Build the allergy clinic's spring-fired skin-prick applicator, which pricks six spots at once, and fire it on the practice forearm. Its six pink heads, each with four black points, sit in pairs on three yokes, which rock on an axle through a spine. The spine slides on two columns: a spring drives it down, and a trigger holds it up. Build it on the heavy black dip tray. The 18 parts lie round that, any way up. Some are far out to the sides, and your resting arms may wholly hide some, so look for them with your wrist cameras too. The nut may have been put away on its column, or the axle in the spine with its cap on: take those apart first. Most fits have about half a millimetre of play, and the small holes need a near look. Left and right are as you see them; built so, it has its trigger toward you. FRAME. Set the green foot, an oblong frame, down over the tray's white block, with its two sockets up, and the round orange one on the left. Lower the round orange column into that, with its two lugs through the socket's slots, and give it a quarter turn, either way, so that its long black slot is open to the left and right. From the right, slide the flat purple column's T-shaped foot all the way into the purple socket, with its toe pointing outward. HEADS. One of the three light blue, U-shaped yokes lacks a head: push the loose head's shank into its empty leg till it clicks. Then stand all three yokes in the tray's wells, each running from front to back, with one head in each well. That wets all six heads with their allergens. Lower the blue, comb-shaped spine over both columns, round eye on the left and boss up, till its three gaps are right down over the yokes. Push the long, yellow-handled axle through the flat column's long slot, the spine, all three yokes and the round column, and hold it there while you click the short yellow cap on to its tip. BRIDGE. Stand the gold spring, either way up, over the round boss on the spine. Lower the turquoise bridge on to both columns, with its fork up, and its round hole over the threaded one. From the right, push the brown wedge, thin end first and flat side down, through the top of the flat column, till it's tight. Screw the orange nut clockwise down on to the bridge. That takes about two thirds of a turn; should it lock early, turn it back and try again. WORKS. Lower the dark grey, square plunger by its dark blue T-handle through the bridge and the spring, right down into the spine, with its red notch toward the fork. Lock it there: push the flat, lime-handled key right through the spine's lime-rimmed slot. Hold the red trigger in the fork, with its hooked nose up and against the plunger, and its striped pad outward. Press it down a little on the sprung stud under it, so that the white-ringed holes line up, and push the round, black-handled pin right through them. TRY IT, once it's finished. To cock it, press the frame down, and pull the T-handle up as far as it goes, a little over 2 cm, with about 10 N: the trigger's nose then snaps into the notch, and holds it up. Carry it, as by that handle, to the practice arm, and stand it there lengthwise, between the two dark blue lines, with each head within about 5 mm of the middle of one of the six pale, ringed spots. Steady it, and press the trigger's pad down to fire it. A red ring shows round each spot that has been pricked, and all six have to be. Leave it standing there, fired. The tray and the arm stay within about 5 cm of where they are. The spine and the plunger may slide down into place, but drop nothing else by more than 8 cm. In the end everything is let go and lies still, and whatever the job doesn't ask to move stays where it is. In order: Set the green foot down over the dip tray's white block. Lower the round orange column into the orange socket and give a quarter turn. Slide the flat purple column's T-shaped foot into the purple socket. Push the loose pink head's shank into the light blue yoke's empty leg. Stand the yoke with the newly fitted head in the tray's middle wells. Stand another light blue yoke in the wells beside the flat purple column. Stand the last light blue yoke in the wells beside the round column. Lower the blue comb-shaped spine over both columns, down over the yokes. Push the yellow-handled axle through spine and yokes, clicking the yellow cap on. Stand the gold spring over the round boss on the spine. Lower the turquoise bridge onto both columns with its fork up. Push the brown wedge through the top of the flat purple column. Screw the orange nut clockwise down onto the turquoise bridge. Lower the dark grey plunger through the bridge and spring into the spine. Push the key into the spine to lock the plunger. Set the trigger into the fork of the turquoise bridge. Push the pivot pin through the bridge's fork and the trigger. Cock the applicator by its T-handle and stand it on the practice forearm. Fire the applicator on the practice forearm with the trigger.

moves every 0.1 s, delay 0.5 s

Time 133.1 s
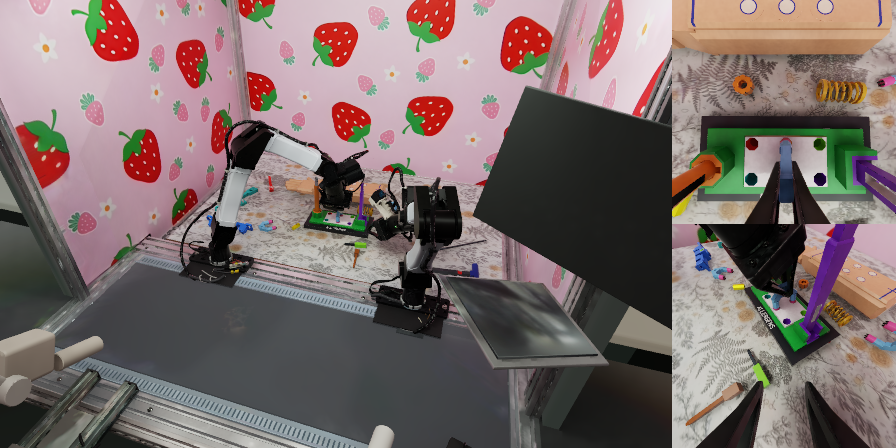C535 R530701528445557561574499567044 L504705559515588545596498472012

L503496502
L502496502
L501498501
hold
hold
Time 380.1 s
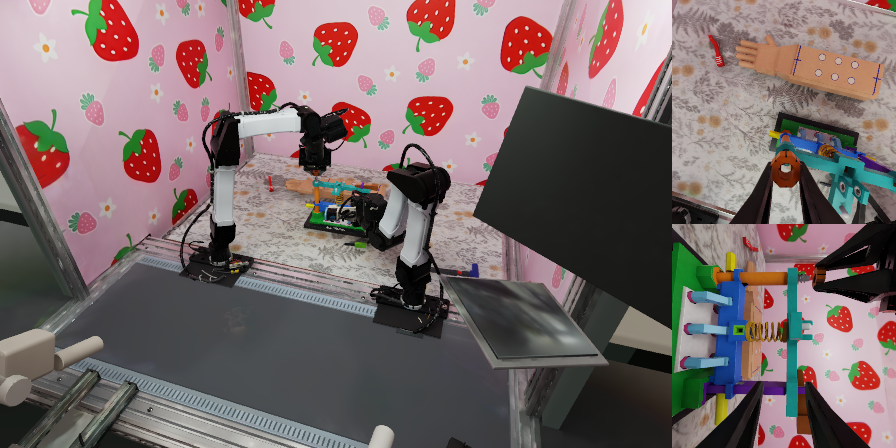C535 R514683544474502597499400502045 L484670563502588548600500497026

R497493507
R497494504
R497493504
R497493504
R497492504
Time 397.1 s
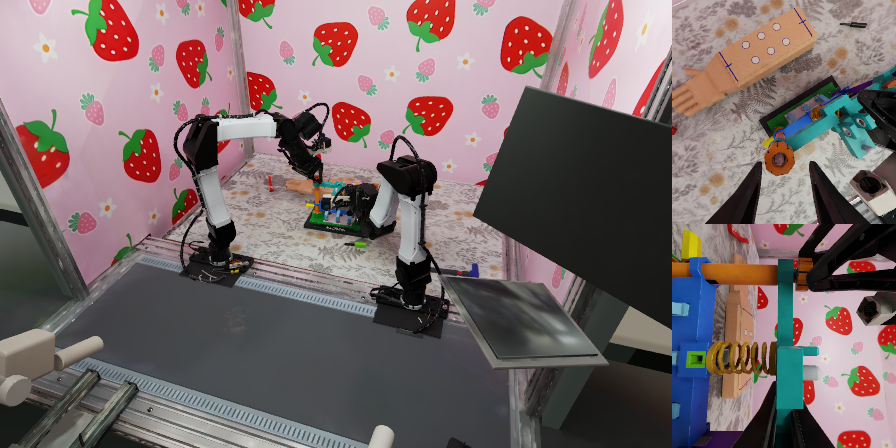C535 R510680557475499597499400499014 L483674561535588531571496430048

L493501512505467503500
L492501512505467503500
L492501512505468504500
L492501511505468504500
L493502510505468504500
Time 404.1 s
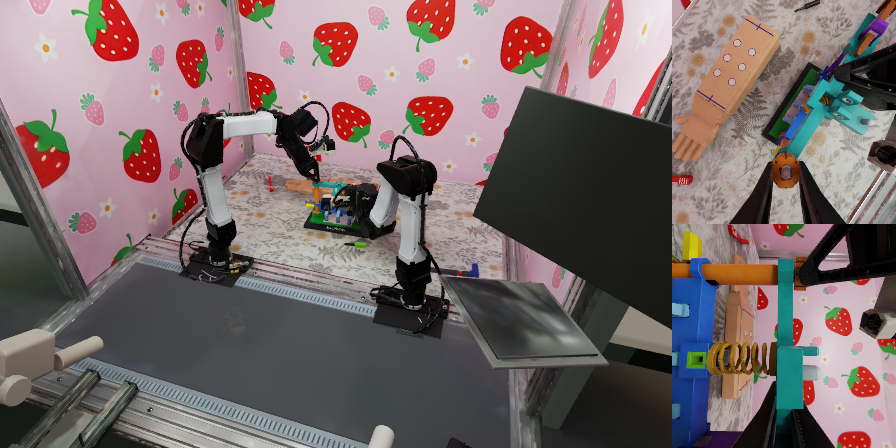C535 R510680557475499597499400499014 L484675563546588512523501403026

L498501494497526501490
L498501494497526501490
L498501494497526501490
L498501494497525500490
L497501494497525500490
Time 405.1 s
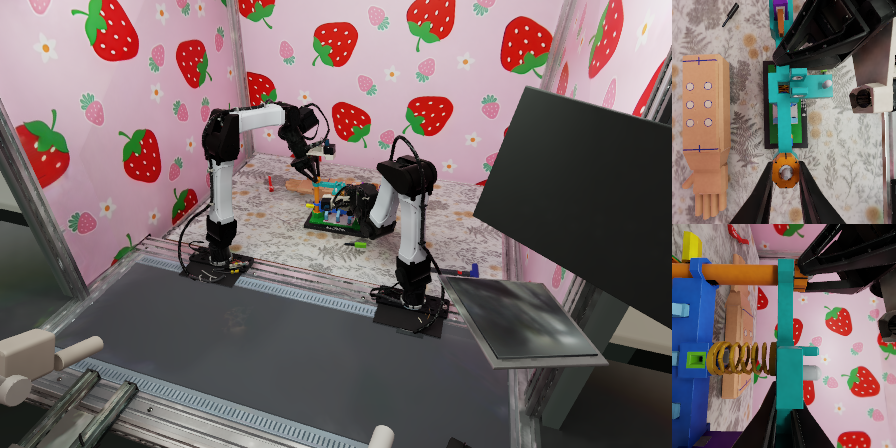C535 R510680557475499597499400499014 L484675563543589485467501406026

L499500499497515500490
L501500501497511500490
L501500501497507500490
L501500500497504500490
hold
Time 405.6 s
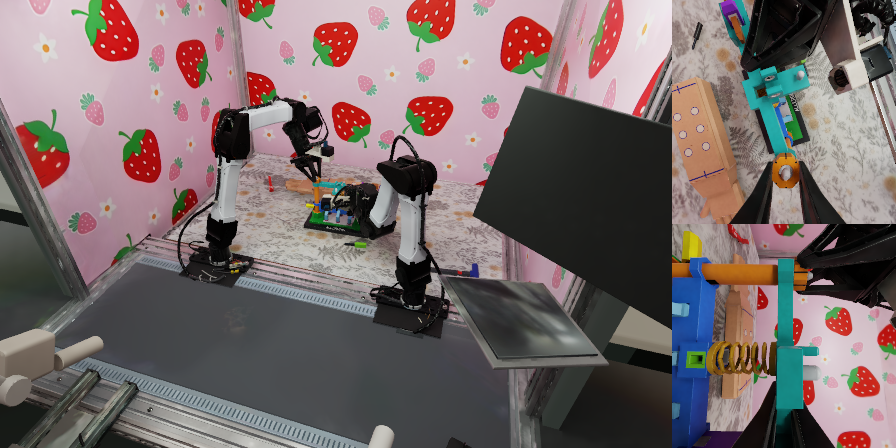C535 R510680557475499597499400499014 L484675563536589473440500420026

hold
hold
L501500500497500500524
L501500500498499499524
L501500500498499499521
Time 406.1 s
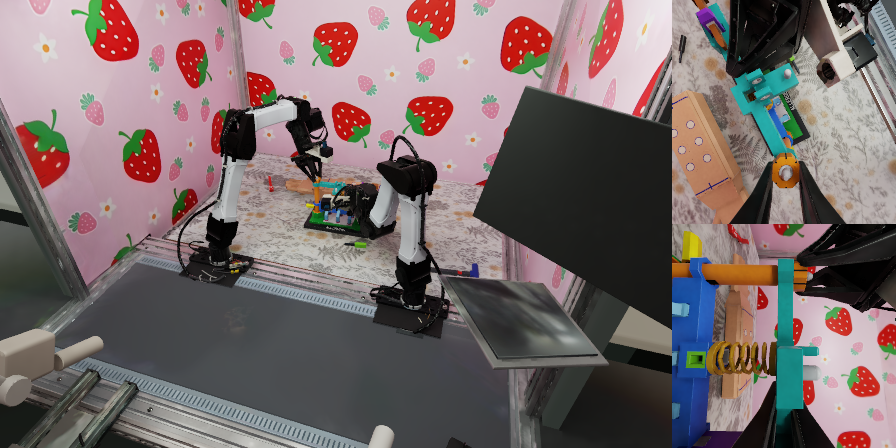C535 R510680557475499597499400499014 L484676564532589469431500428026

L501498500
L502497499
L502497499
L502498500
L501498500
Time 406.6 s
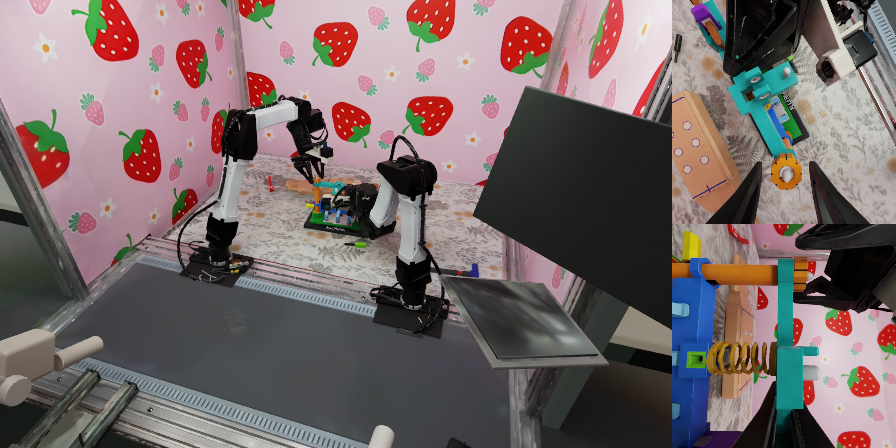C535 R510680557475499597499400499014 L484676564531589467431498428048

hold
hold
hold
L504499504500494498500
L507498509500487496500
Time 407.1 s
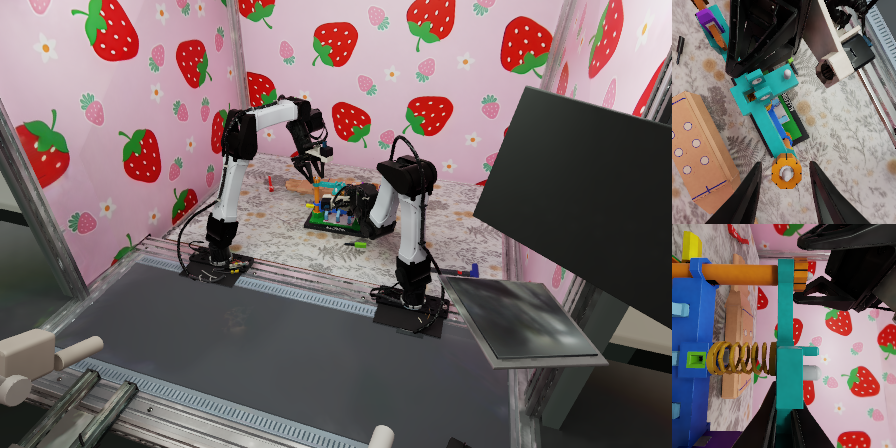C535 R510680557475499597499400499014 L484676564532588466431498428049

L505498510500480496500
L501496509501475496500
L501491506503473496500
L503486505504472495500
L505488507504471496500
L505491507504471497500
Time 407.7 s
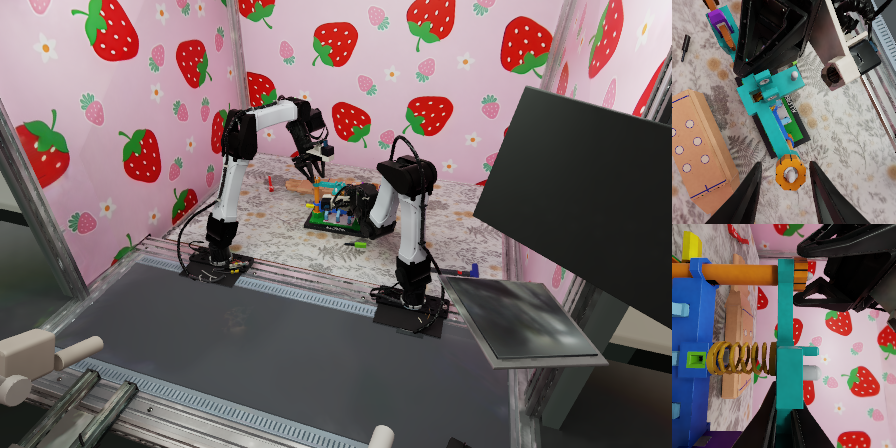C535 R510680557475499597499400499014 L485677565535587467437496422049

L504494508504470498500
L503494509505470499500
L503493510506470499500
L503493511507469498500
L502494511507469498500
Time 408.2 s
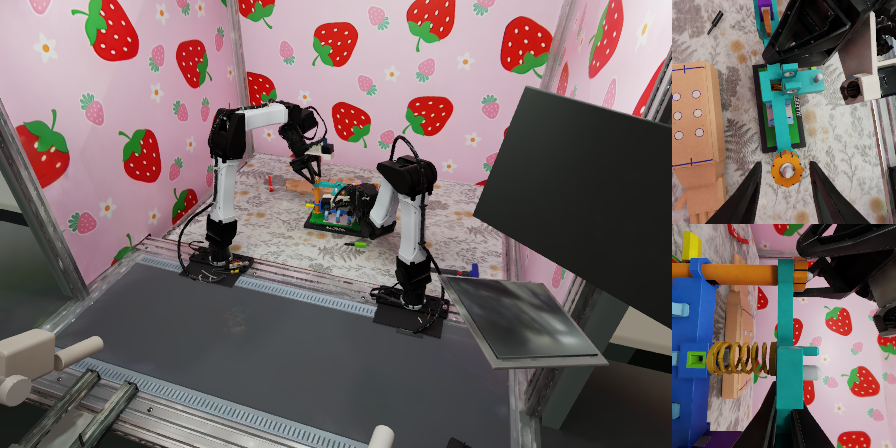C535 R510680557475499597499400499014 L483676564545587478466494406049

L502493512507468498500
L502491513507468498500
L502492513507468498500
L501492513507467498500
L500492513507467498500
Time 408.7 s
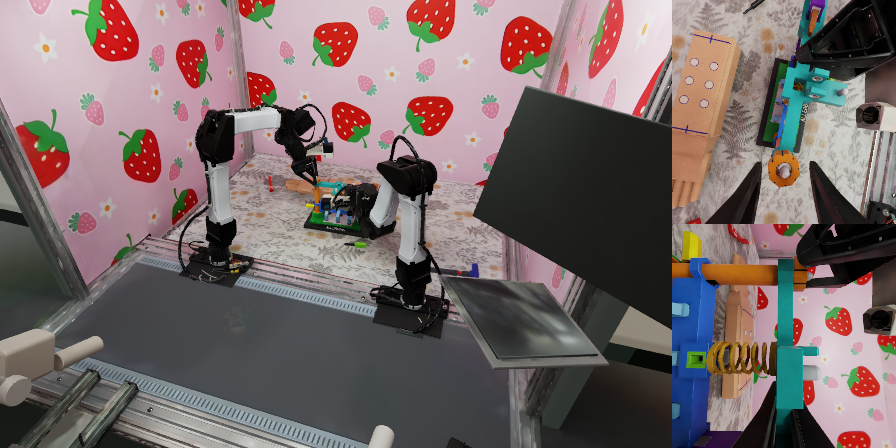C535 R510680557475499597499400499014 L483677562548588493499493400049

L499491513507467498500
L498491513508467498500
L499491513508467497500
L499490514508467497500
L500491512508473496500
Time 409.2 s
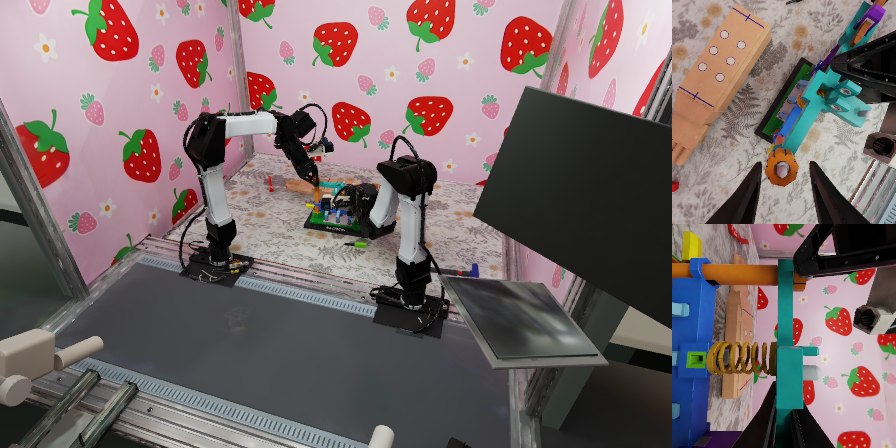C535 R510680557475499597499400499014 L483677562545589508530494405049

L502492510508479496500
L503493508508484497500
L502492508508488497500
L501492510508492497500
L500492511508494497500
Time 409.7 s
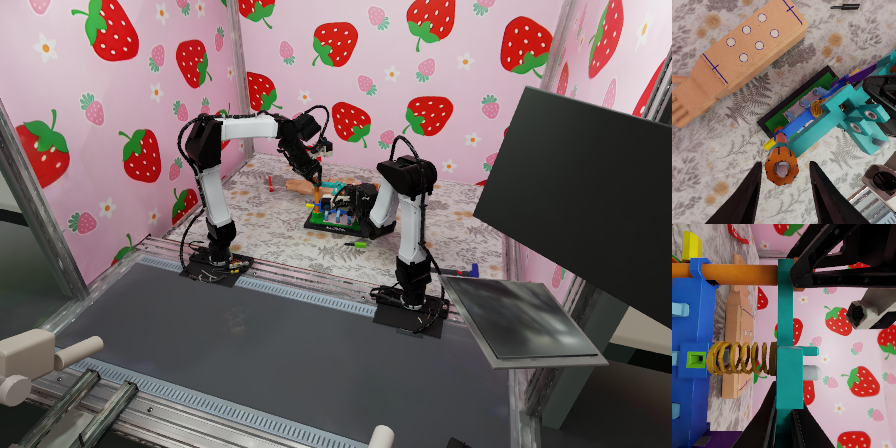C535 R510680557475499597499400499014 L483678562537590522559495420049

L501492510508495497500
L501492509508496497500
L501492510508496497500
L502492508507497497500
L502491506505498497500
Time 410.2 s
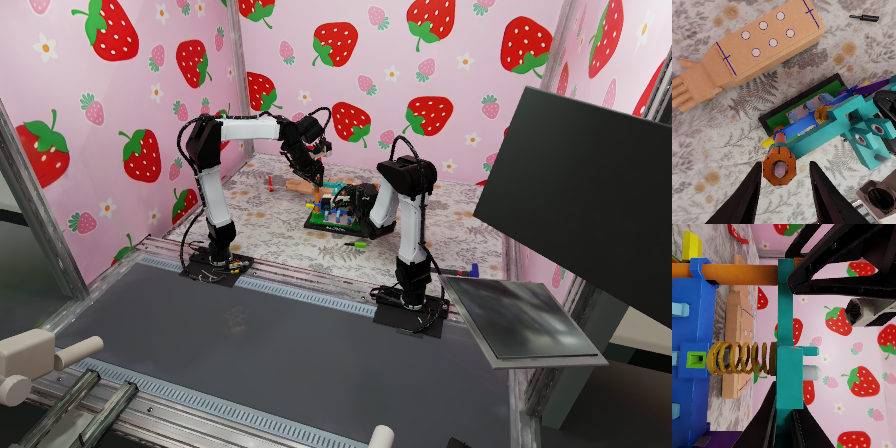C535 R510680557475499597499400499014 L484678561534590528570496428049

L502494504503499498500
L501498501
hold
hold
hold
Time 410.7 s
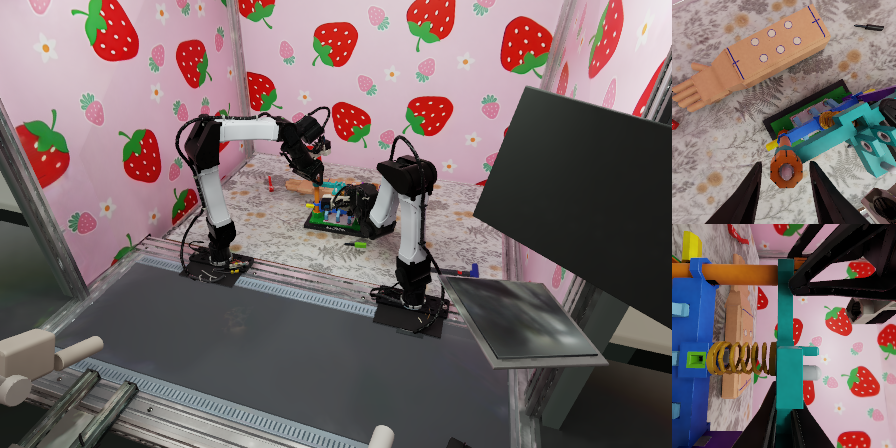C535 R510680557475499597499400499014 L484677563534588533572498431049

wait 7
L499501499500501501460
L499501499500501501460
L499501499500501501472
L498501501500500501475
L498501501500500501475
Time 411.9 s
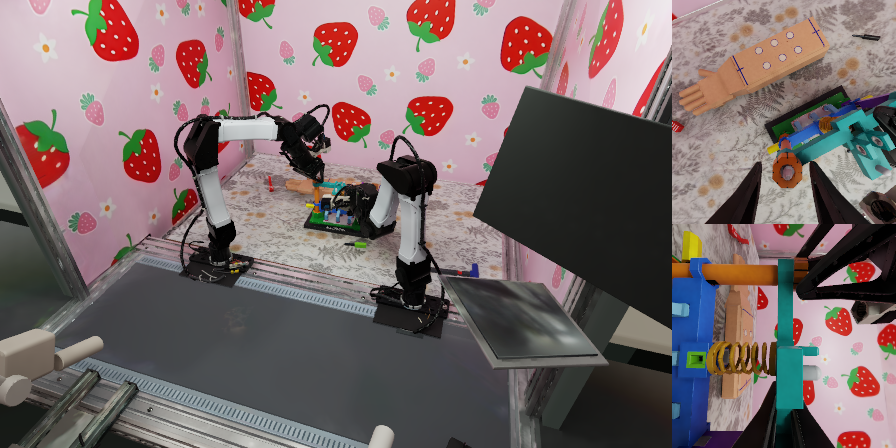C535 R510680557475499597499400499014 L484676564535587536573499431049

L499501501500500501475
hold
hold
hold
hold
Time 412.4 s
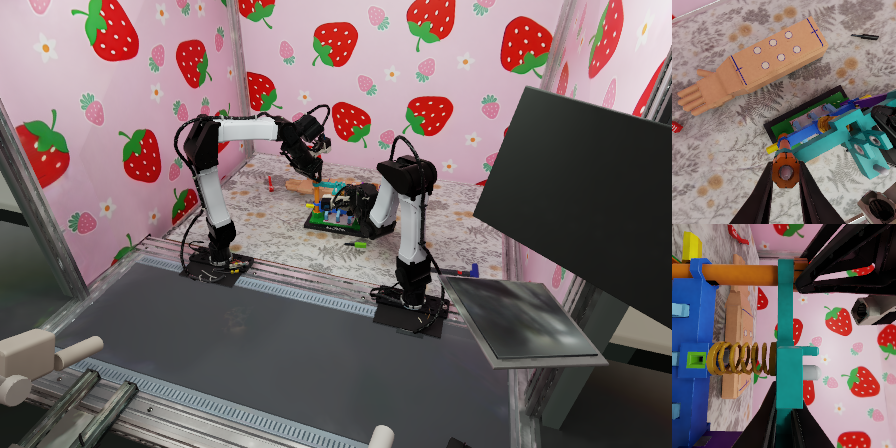C535 R510680557475499597499400499014 L484676563535587535572499431026

L501501498499507501490
L502501496499513501490
L503500496499519501490
L503500496498522501490
L502500496498524501490
L502500495498525501490
L502500495499525500490
L502501495499526500490
L502501495499526500490
L501501494499527501490
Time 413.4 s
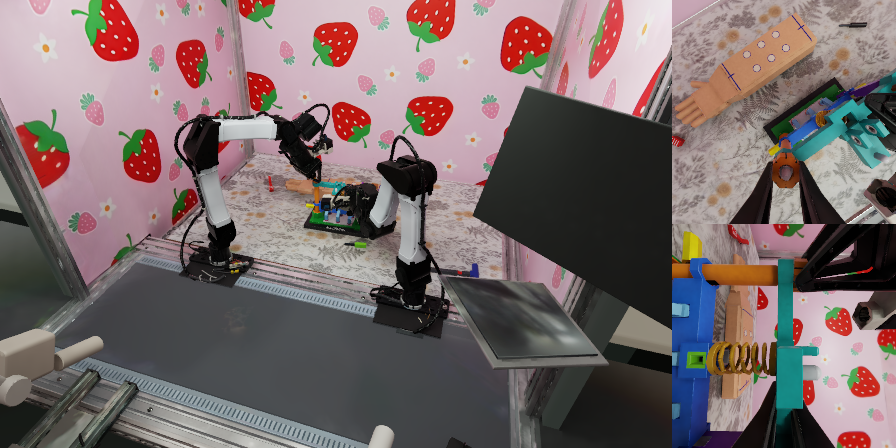C535 R510680557475499597499400499014 L484676563539587530560500420026

L500500500500500500490
L500500500500500500490
hold
hold
hold
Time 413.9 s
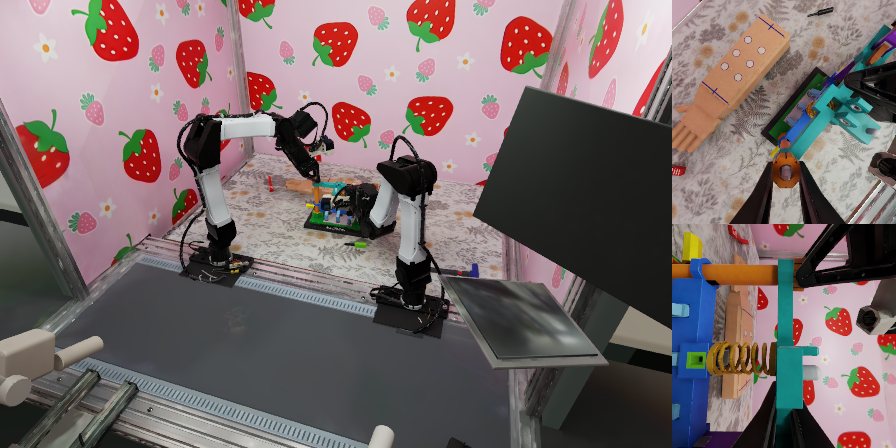C535 R510680557475499597499400499014 L484676563546587517535499406026

R501503500500500500520 L500500500500499500520
R501506500500500500520 L500500500500499500520
R501509499500500500516 L500500500500499500517
R501515500
R501518500496500499500
R501517499496500498500
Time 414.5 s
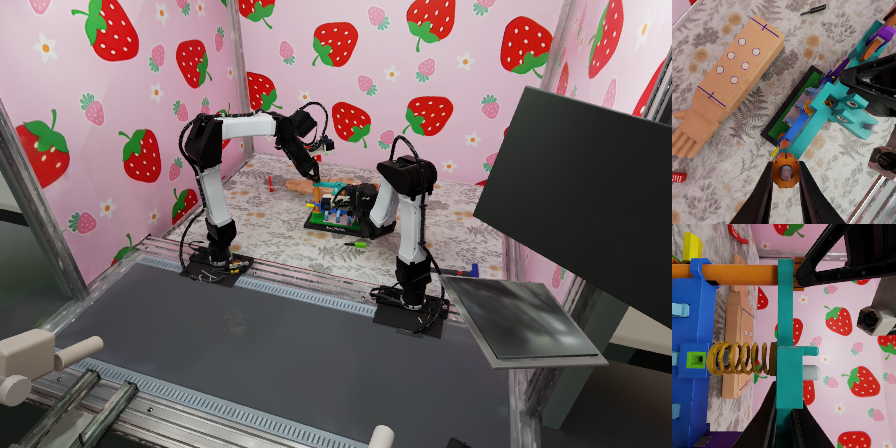C535 R510680557475499597499400499015 L484676563546587516534499406027

R501515499496500498500
R501516499495500498500
R501517499495500498500
R501518499495500498500
R501516499495500498500
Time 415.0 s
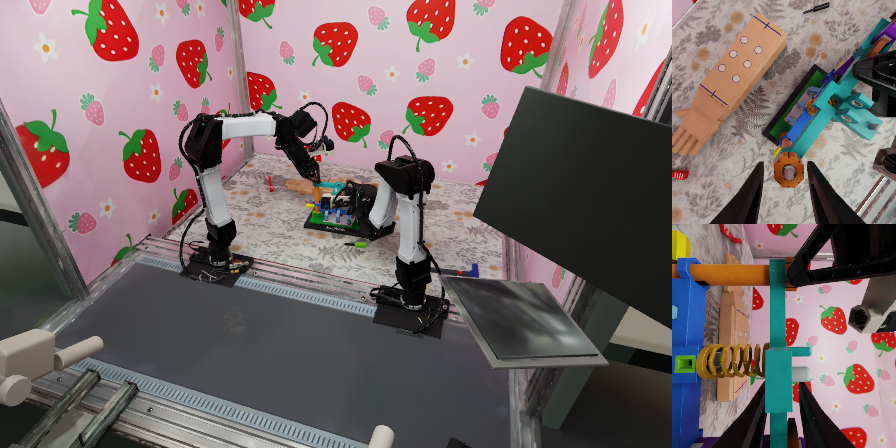C535 R510679557475495597500400495032 L484676564545588517536500407044

R501511499496500499500
R501505500
R500503500
R500503500
hold
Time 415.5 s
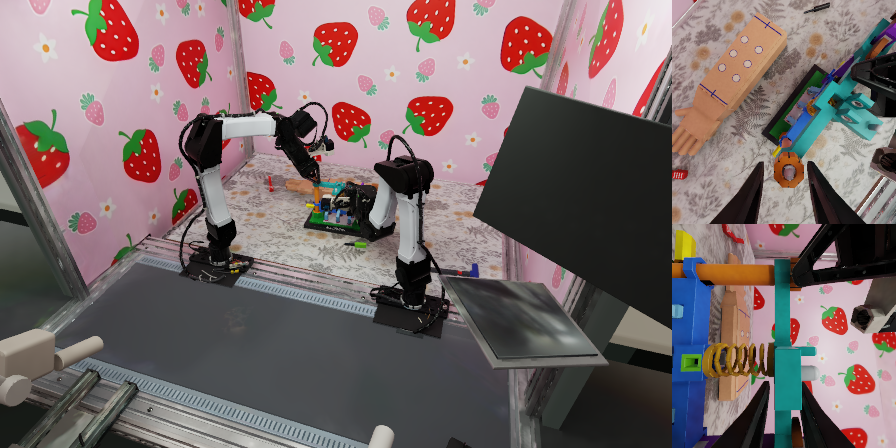C535 R510681557475497597499400497032 L484676564545588517536500407044

hold
hold
R501499496 L498497497499501500500
R502498493501501500500 L495496495497500502500
R506505484498502499500 L494488493497504502500
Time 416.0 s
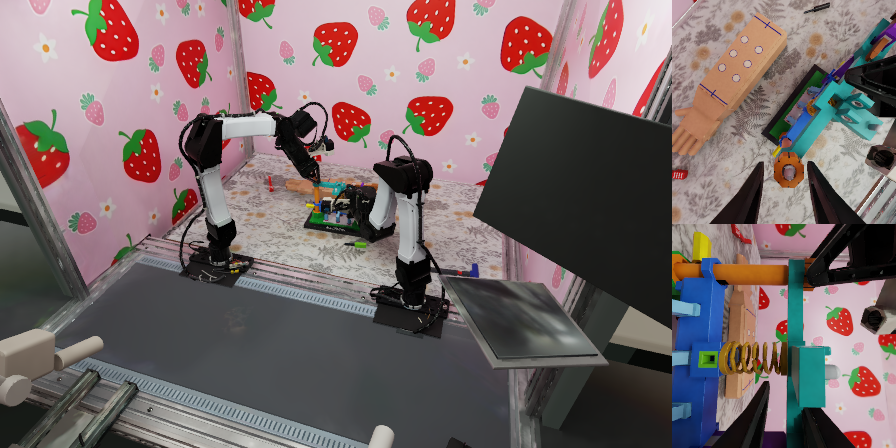C535 R510683557475499597499400499032 L484676564545588517536500407044

R511511477495504497500 L495479492497508502500
R516519474488508495500 L495476492496514500500
R517527474482510493500 L493481492494519500500
R520525476478514493516 L487493492491523500500
R522516477478517495516 L486499490488527499500
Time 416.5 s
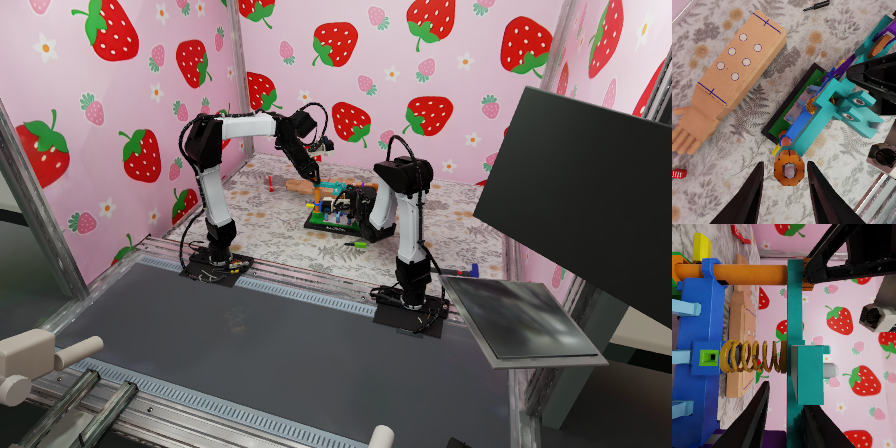C535 R511682555475499597499400498032 L483676563543589515536498407044

R525506477479519498509 L486500489488528496500
R528504477479520500500 L488497488488529492500
R530504477479521501500 L489496488490529487500
R531505475479521502500 L490495489490527483500
R532506474479521503500 L491495492492525479500
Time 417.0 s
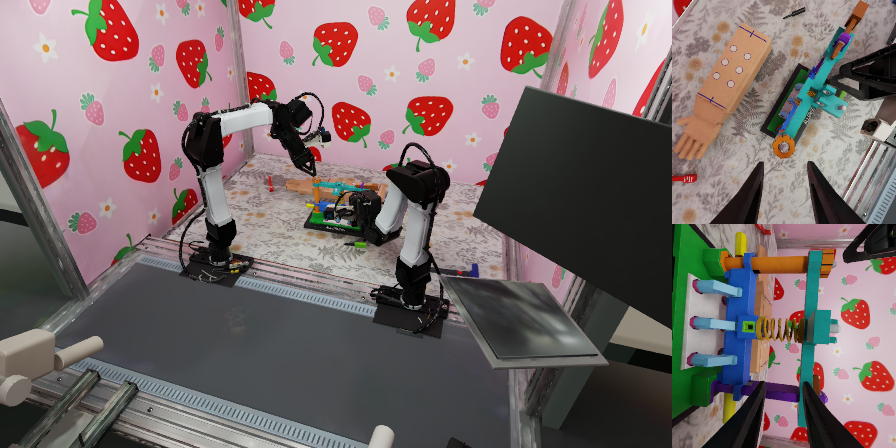C535 R516686545485515598497401515047 L480668562547588502518493402044

R533505474480521504500 L492495494493523476500
R535504474481521506500 L493496497495519473500
R535504474482521507500 L493498498496516472500
R537504474483521508500 L493501500497512471500
R537504475484521508500 L493502503498510471500
